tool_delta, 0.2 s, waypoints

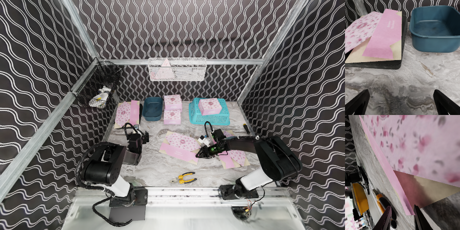R 172 768 273, -77 62 -13, 60 78 16, 30. L -241 733 427, -18 40 90, 98 10 16, 93. Camera 799, 0 78 63, 100 0 0

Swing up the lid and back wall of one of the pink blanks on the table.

R501481492500502499499 L500500500
